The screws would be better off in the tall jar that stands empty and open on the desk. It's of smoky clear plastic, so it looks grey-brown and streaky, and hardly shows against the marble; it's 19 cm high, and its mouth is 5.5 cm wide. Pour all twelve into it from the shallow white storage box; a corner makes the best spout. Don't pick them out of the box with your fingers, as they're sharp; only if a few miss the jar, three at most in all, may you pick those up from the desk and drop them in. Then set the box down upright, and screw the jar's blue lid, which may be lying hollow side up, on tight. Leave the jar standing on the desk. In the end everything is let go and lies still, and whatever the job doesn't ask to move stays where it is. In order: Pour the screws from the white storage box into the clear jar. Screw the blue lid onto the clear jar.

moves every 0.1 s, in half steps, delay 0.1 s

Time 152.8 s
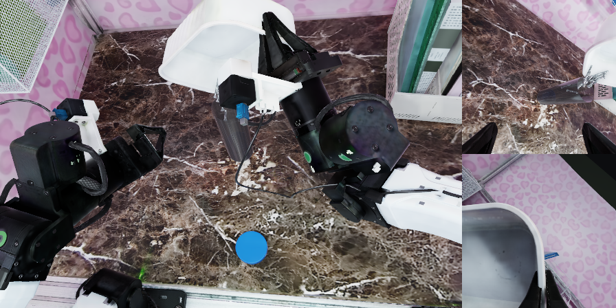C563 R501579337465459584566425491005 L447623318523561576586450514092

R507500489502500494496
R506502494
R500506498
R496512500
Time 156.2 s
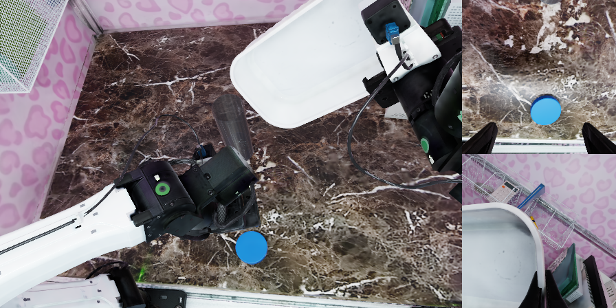C563 R539585336485506599585449516005 L478656292512598518598486510092

R553580484464512525496 L529538454471504518500
R543574487468510522496 L523528462477502516500
R541580485466512523496 L514522471483502515500
R537584485464512525496 L506514479487500513500
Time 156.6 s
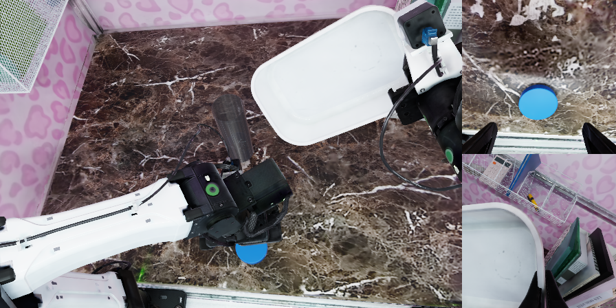C563 R548594333490520597590460518005 L484663286506600506600494507092

R531574486469512520496 L501508486491498513500
R531580484467512520496 L495504490493498511500
R529584484466512523496 L489500493495498508500
R525572486469512520496 L487498493495496508500
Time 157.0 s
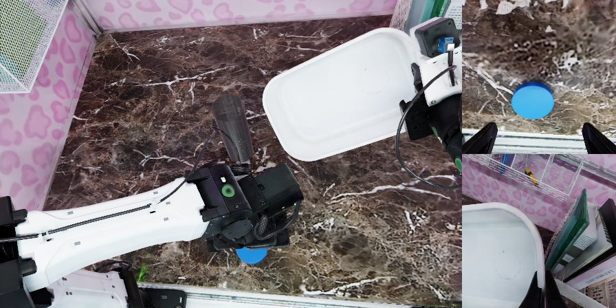C563 R553605331493535594594471518005 L486664284504600503600495505092

R523578484467514520496 L488498495497496508500
R521582482466514523496 L488498495497496508500
R519572487469512520496 L488500495497498508500
R517580485467514520496 L488502495497498508500
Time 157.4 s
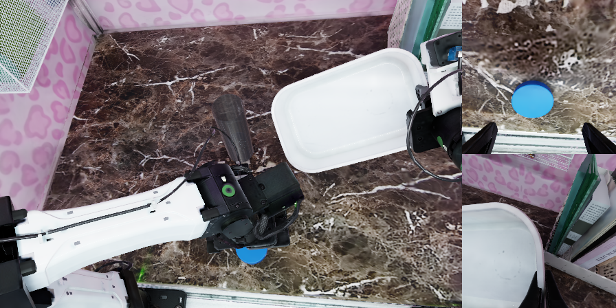C563 R557616329495548588597482516005 L486664284504600502600496506092

R513588485463514521496 L490502497498498506500
R509578487469512516496 L494500498
R511586485465512517496
R509590483463514519496
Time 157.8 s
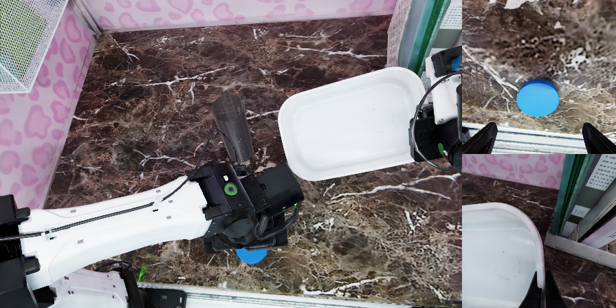C563 R559626326495560580599492512005 L485664283501600501600499507092

R507574487469512516496
R505584486465514519496
R505588484463514519496
R503574486469512516496
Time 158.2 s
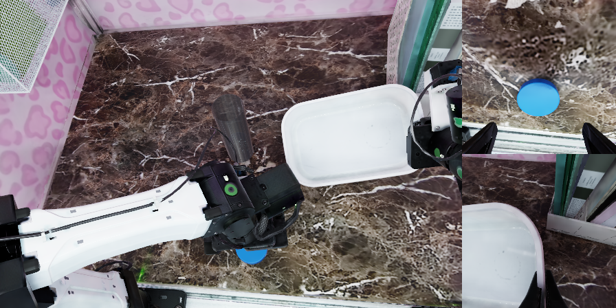C563 R560637325494571570600502507005 L485664283501600501600499507092

R503582486465512517496
R501586486465514519496
R503574490471512514496
R503574490473510512496
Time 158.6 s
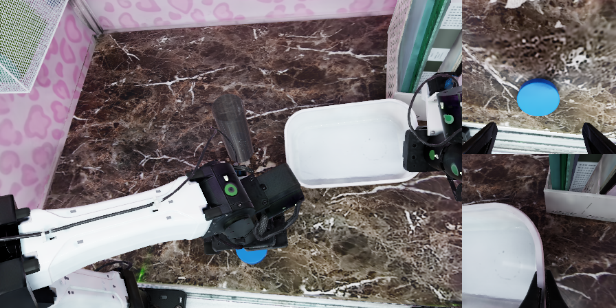C563 R561648323493581559600509499005 L485664283501600501600499507092

R502562494481508511496
R502560498483508511496
R500546498488506507496
R498538500492504505496
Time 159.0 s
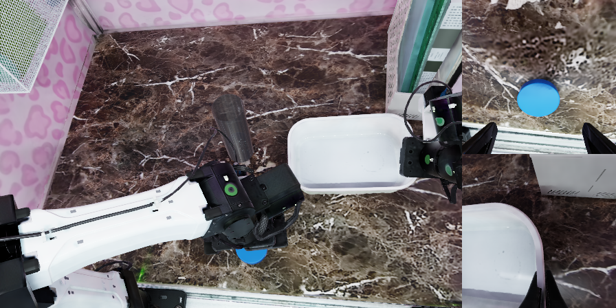C563 R562658322492586550599513494005 L485664283500600501600500507092

R500532502494504504496
R500536500494502502496
R502536498492502503496
R502532498494502500496
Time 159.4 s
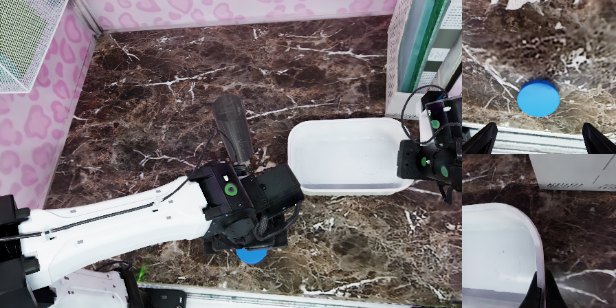C563 R562661322491587549599514493005 L485664284500600501600499507092

R504528496494502500496
R504528494494502500496
R505530490492502501496
R503526492492502499496
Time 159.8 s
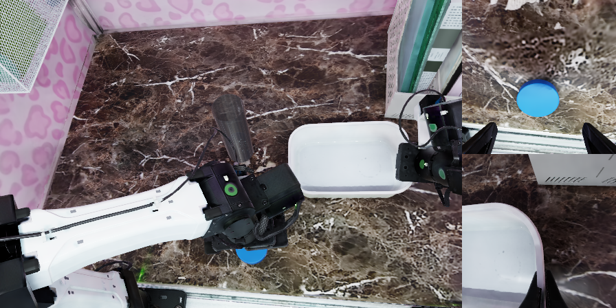C563 R562664321491587548599514493005 L485664284501600502600499507092

R504522494492502501496
R502516496494502500496
R502514496
R502514496
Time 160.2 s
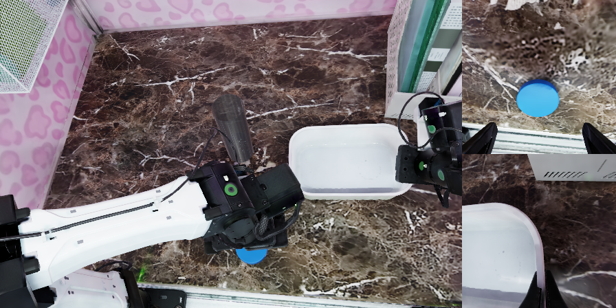C563 R562665321491588547599514492005 L485664284501600502600499507092

R502514494
R502512494
R502508496
R502504498
R502504498
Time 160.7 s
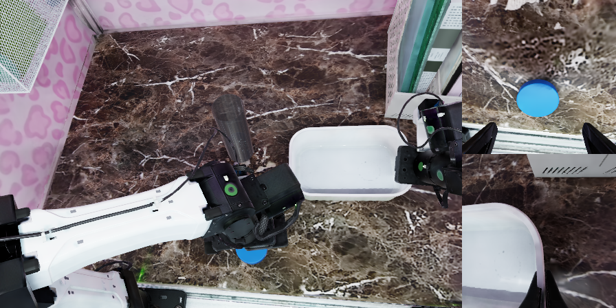C563 R562667321491589546599514491005 L485664284501600502600499507092

R502502498
R502502498
R502502498
R502502498
hold
R502502498
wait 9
R500502496498500498532
R502504494498500498532 L502500502
R503498490496498498522 L506510502500500498500
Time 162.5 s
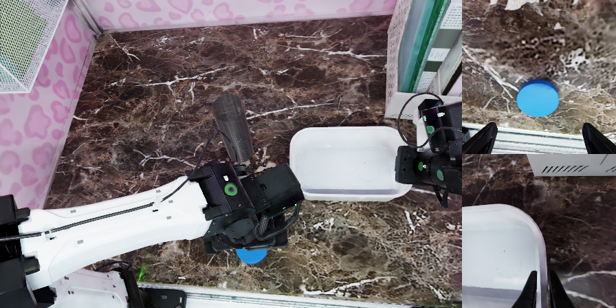C563 R562667321491589545599515491024 L485664284501600502600499507092

R505492486494498498500 L508518503502500496500
R507470483492498499500 L508538503
R509448487 L502556500
R506442498 L496554496
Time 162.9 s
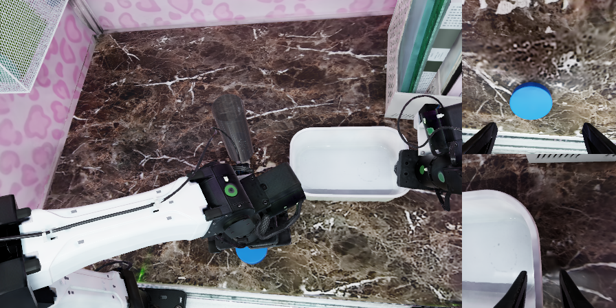C563 R563667318492591540599513490035 L487665285504600503600495507092

R504440504 L492550495
R502450502 L494544496
R502452504 L490542495496500506500
R501450508506498502500 L487540493497500508500
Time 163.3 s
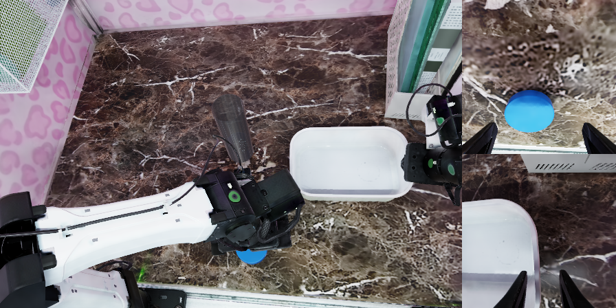C563 R565661318493591540599512490035 L487670285505600503600495507092

R500454506508498501500 L487536493497500508500
R499458508508498503500 L483534491497500508500
R499460512508498503500 L481532491497500508500
R497458516510498503500 L479530490495500510500
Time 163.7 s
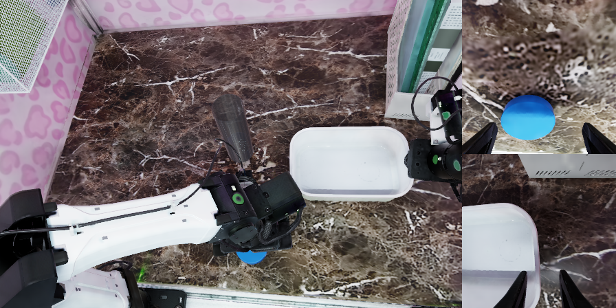C563 R565658318493591540599512489035 L487673285504600503600495507092

R497458518512496503500 L477530490495500510500
R495462514510496503500 L479528492495500510500
R495466512510496501500 L479526492495500510500
R495468510508498501500 L481522491497500508500
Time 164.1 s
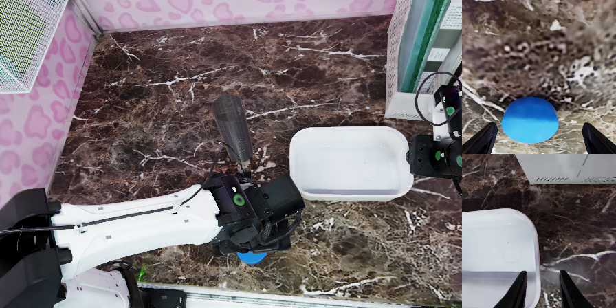C563 R565656319493591542599513489035 L487674284503600503600496507092

R495470510508498501500 L481522491497500508500
R495470510508498501500 L481520491497500508500
R495470510510498501500 L481520491497500508500
R497476510508498501500 L485518493497500508500
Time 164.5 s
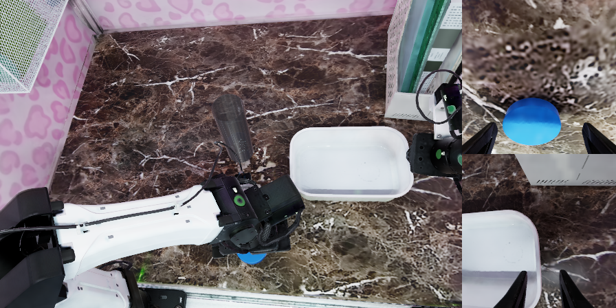C563 R565655319493590542599513489035 L486675284502600502600498507092

R498486506 L490512497
R500496502 L496504498
R498500500
hold
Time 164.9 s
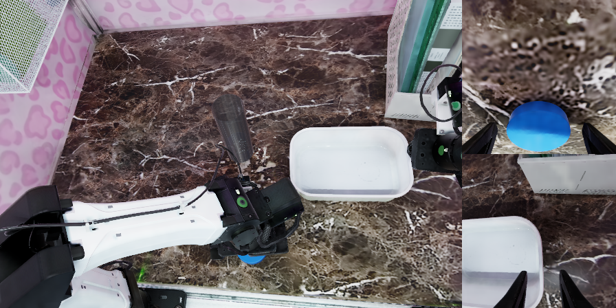C563 R565652320492589545599514490035 L485677283500600501600500507092

hold
L498500500500500500460
L498500500500500500460
L498500500500500500460
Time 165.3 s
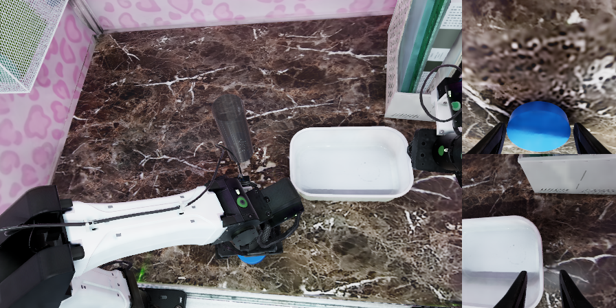C563 R565652320492589545599514491035 L484677283499600501600501507068

L500498500500500500460
L500498500500500498460
L500498500500500498460
L492488499498498502490
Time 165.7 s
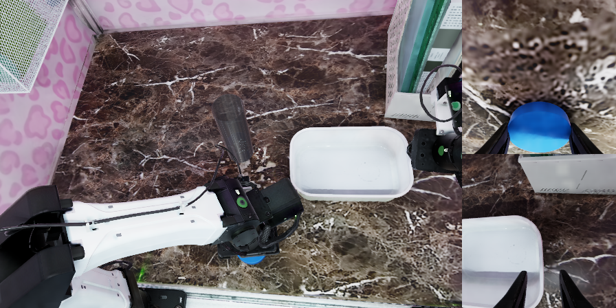C563 R565652320492589545599514491035 L484677283499600501600501507063

L486476495496496504490
L480448503496488504490
L481422511498478502490
R494496506506504500500 L490402527502468496490
R491490513512506497500 L491398535502460494490
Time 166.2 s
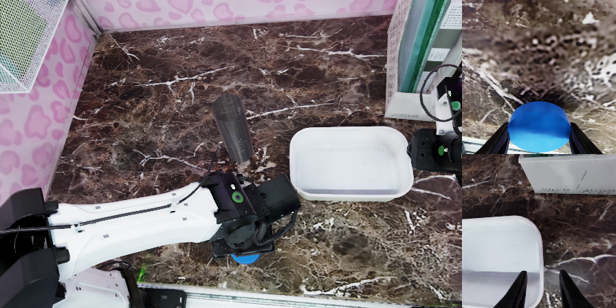C563 R565652320492589545599514491035 L482671283497600500599503511063

R489488517514508497500 L484416529500464496490
R467484518524508494515 L482420529500462496490
R451480520530508494515 L482418529500460494490
R447482518532508494508 L486420529499462492490
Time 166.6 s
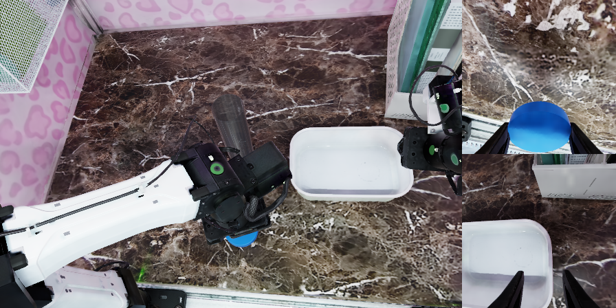C563 R560650322492586550599513493046 L481659289499600501596500529063

R447486518534510495515 L488420529501464492490
R445488520536512495515 L488424527499464492490
R435486521540512497508 L488422527499464490490
R455488521532514498500 L492438521499472492490
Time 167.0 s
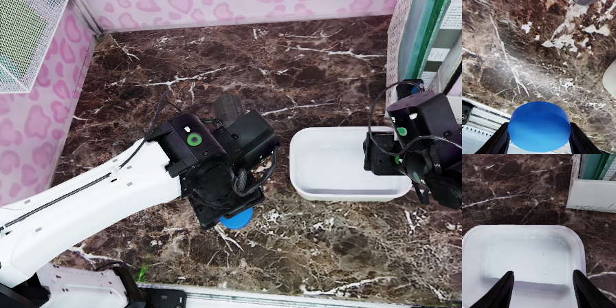C563 R547648323491578562599512499064 L480648295502600503589497545063

R457492521534514497515 L491438519499472490490
R451492520536514497515 L489434519499470490490
R433490515540512497508 L490424529501466488490
R453490516532512500500 L494438521501472488490
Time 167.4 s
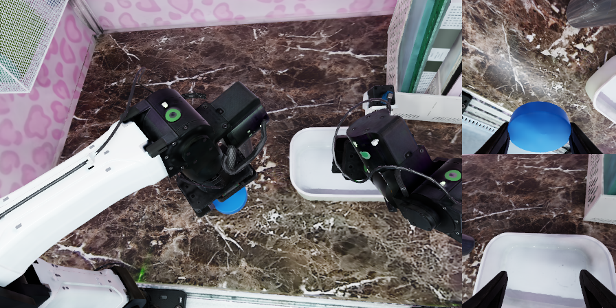C563 R536646324491569572599510502078 L479640300505600506582493557063

R457484515534514501511 L494444521499472490490
R453480514538514501511 L492444523497470490490
R434480509542512499506 L492432533499466486490
R454484507534510499500 L498450526499474490490
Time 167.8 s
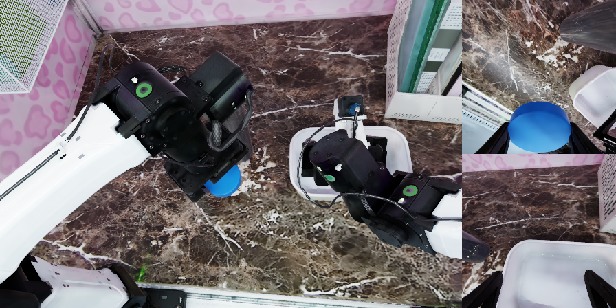C563 R525645325491558581600508505089 L478631304508599509573488567063

R456476507534512501500 L498460526497474490490
R448466508536512503500 L498464532495472490490
R430470501538508501500 L497454544499466488490
R444472502532506502500 L501460536499474488490
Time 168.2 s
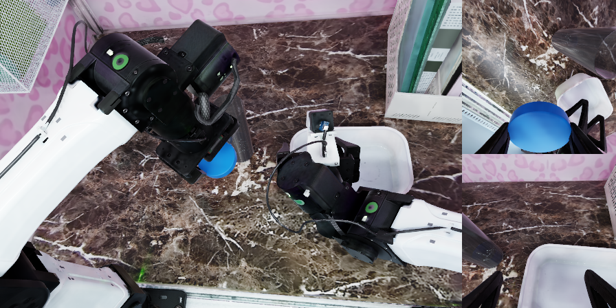C563 R514645324491547588600505507089 L477624310510599512563484576063

R448470504532508504500 L503468538499474488490
R442468502534510503500 L504474548497472488490
R424472498536508503500 L505472562497468488490
R444478496530508504500 L506478550497476488490
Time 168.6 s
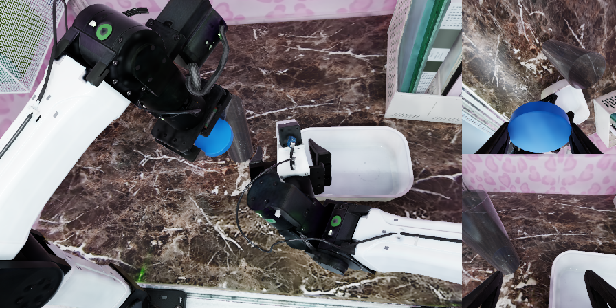C563 R502644324490536593599503510089 L476619318512598515551481584063

R450488502529510506500 L506484548497478488490
R448496506529512506500 L506490548497478490490
R434508505531510506500 L506490560497476490490
R442524502526508504500 L508496554497482490490
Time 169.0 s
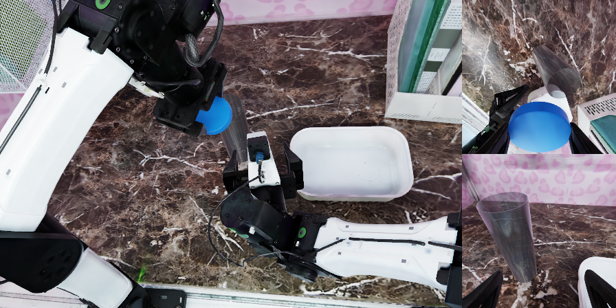C563 R491646324490525596599501510089 L477617326513598516541480589063

R462524505522508504500 L507498538497486492490
R477518508519510507500 L506496524497492492490
R482510507515508509500 L507494518499494492490
R488506503511508507500 L507494516499494492490
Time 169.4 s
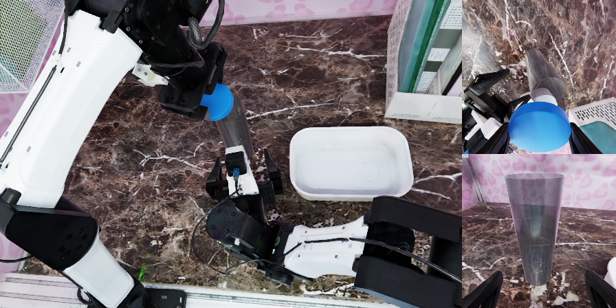C563 R483652325490517598599498510089 L477618332513598516535480591063

R496510500508506505500 L505496512500494494490
R500514498506506502500 L507494512500496494490
R502520498504506500500 L507494510500496494490
R504520498502506500500 L507494510500496494490
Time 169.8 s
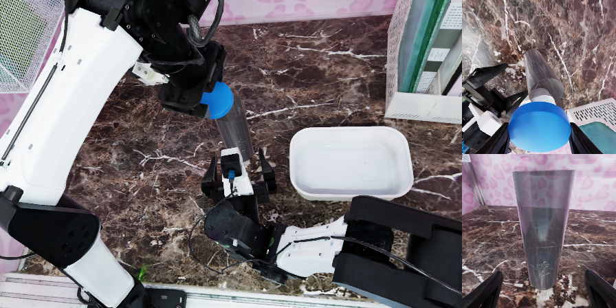C563 R481654326490514599599499510089 L477618333513598516534480592063

R504520500502506500500 L505494508500496494490
R504520500502506500500 L505494508500498494490
R506520498 L504496506
R508514497 L504498504
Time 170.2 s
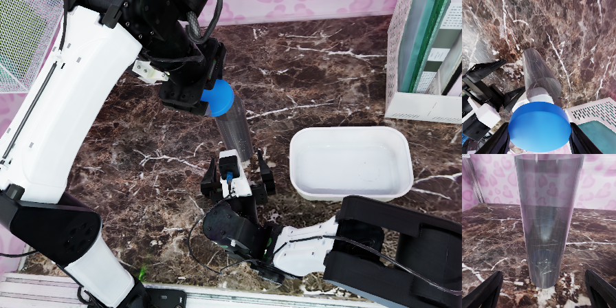C563 R480656326490514599599498510089 L477617334514598517533479592063

R508508497502506502500
R508506497502506502500
R510506497502506502500
R510508497502506500500
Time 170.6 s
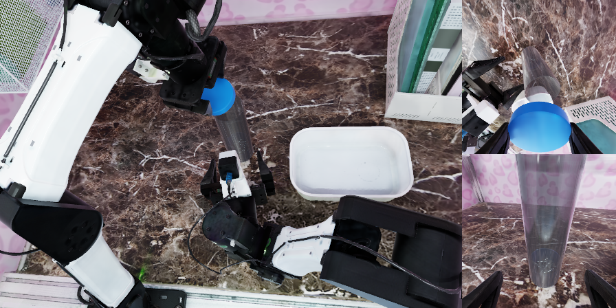C563 R480657326491514599599498510089 L478617334516597516533479592063

R510508497
R506506496
R504504496
R502502498
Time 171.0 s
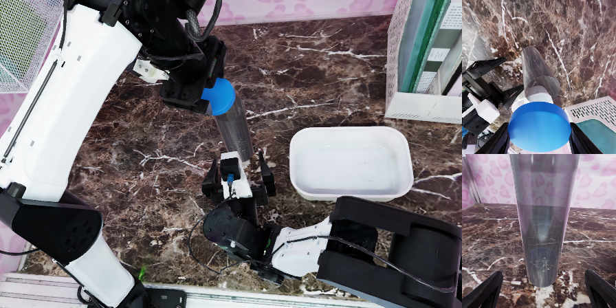C563 R480657326493513599600498507089 L478617334516597516533479592063

R502504498
R502504500
R502504500
R502504500
R502504500
R502504500
R502504500
hold
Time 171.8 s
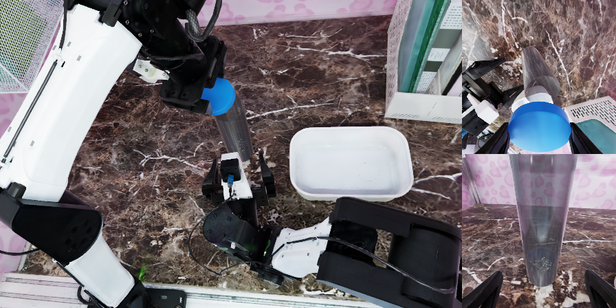C563 R481657326493513599600498507089 L478617334516597516533479592063

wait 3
R495504508500498502500
R491506519500496504500
R489512537502496504500
R484512549502496506500
R484504553503496508500
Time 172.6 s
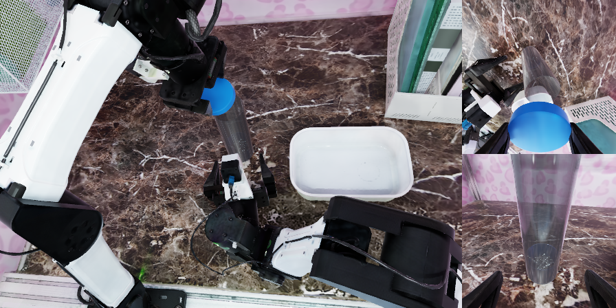C563 R481661327492514599600497508089 L478617334516597516533479592063

R483496547503496508500
R483490537503496508500
R480490532505496508500
R484492529503496508500
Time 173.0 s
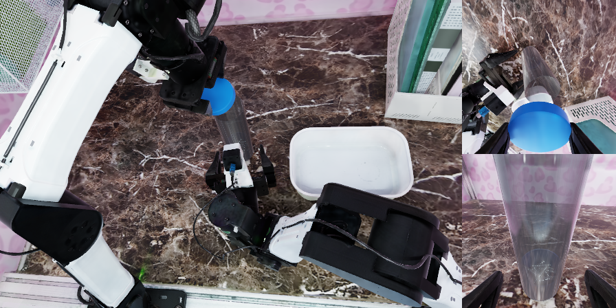C563 R480664334493514599600497508089 L478617334516597516533479592063

R486494527502498506500
R488490525502498506500
R488488527502500506500
R492490527
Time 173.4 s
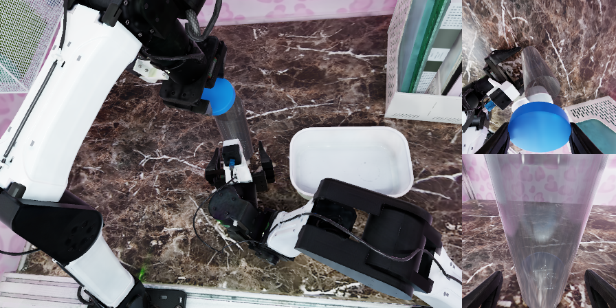C563 R480665336493514599600498508089 L478617334516597516533479592063

R492490523
R493490517
R491488513
R489486511
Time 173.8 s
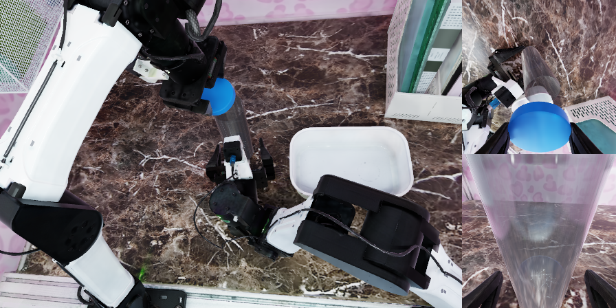C563 R480666338493514599600498507089 L478617334516597516533479592063

R489486511
R489486511
R491488509
R496494504
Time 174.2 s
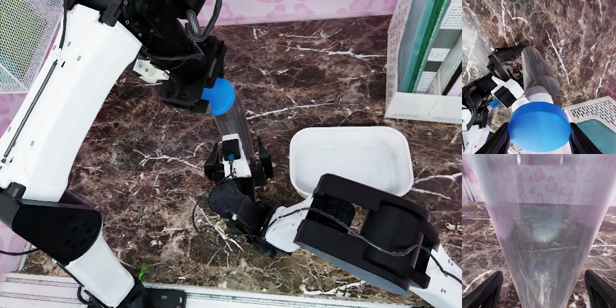C563 R479664339493513599600499508089 L478617334516597516533479592063

hold
hold
hold
R500500500500500500460
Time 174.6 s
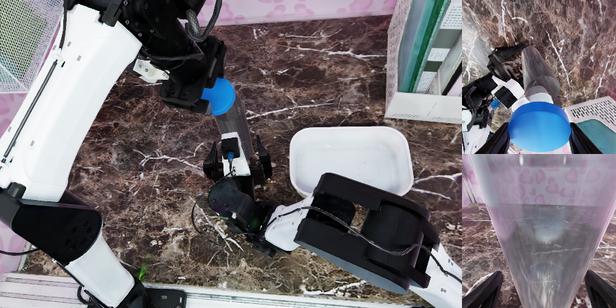C563 R479664339492513599600500508089 L478617334516597516533479592063

R500500500500500500460
R500500500500500500460
R500500500500502500460
R500500500500502500460
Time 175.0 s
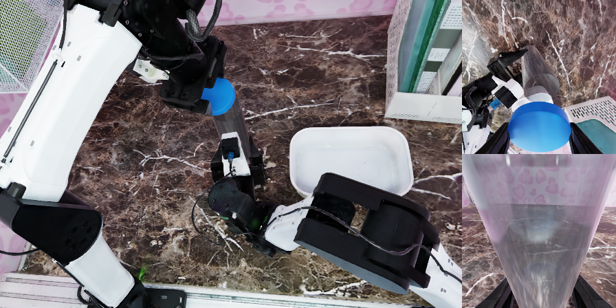C563 R479664340492513599600500508058 L478617334516597516533479592063

R500500500500500500460
R502498500502502498490
R502496500504502494490
R500494498507502489490
R498492496509502485490
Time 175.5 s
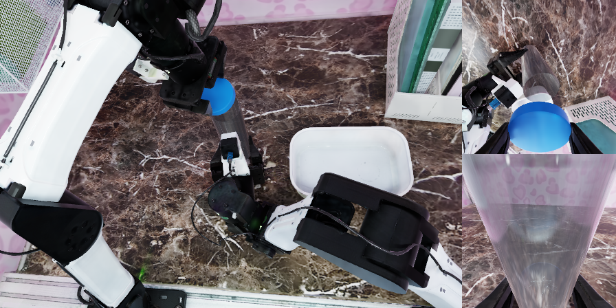C563 R478664340492512599600499508058 L478617334516597516533479592063

R498492496509502485490
R500492496509504485490
R500496496507504487490
R500498494503502492490
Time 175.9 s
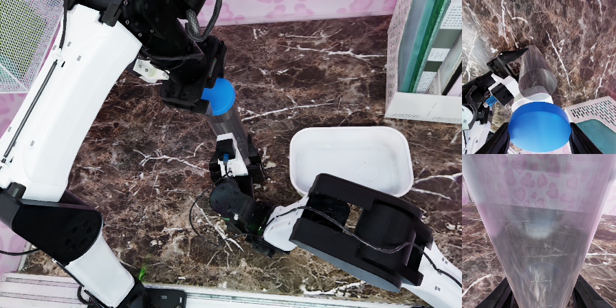C563 R478663340493509599599492508058 L478617334516597516533479592063

R500500494502502494490
R499500492
R500500494
R499500492
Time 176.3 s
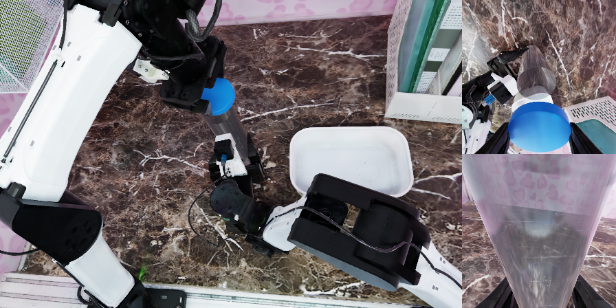C563 R478663340493508599599490508058 L478617334516597516533479592063

R499500492
R500500494
R500500496
hold
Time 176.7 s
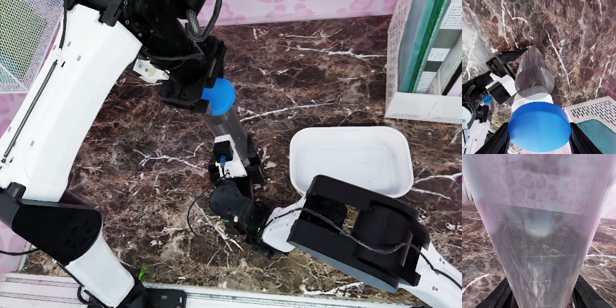C563 R478663340494508600599489507058 L478617334516597516533479592063

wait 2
L498508502
L496516504496500500490
L492534507492500503490
L490548507486500505490
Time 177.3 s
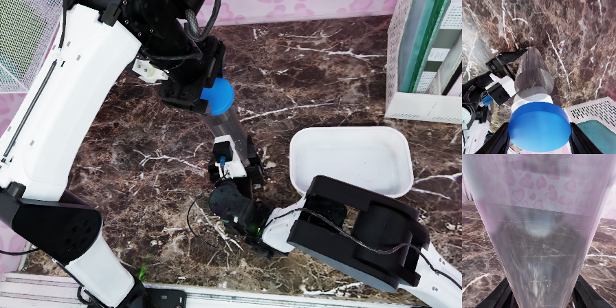C563 R478663340494508600599489507058 L477618334515598516532480593063

L490560507484502507490
L495560508484502507490
L496548506488504505490
L500540506492504501490
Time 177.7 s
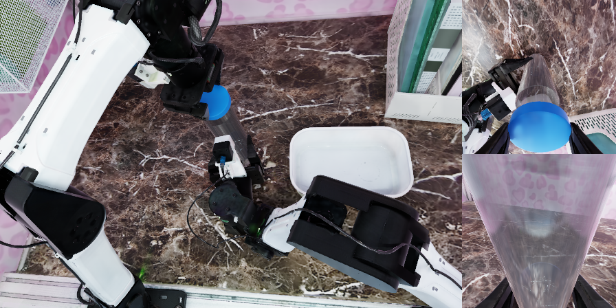C563 R478663340494508600599489507058 L475624336511599510531487594063

L502534504494504500490
L504532502
L506530500
L506532498
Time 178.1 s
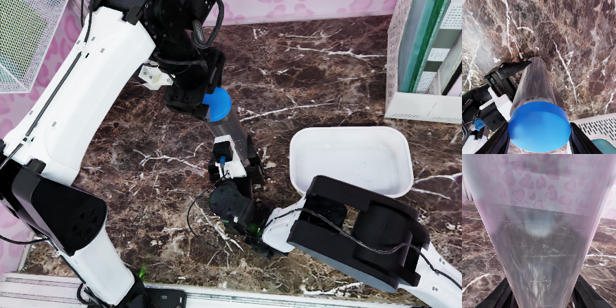C563 R478663340494508600599489507058 L475628337511599509531488594063

L506530498
L506526494496502498490
L504524496498502500490
L502518500
